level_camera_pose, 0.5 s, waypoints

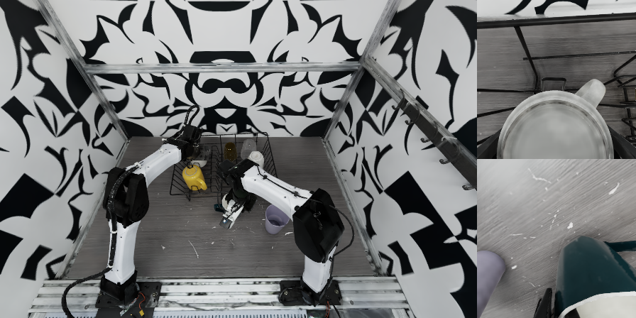R 15 706 317, 1 100 -1, -87 1 50, 13. L -197 712 599, 0 81 58, 100 0 0, 86. Camera 802, 0 78 62, 100 -1 0
R504676329501600499413501550013 L451678400500581558600500500086

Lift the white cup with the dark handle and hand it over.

R504677329502600500414502550000 L451679399499582557600501500095
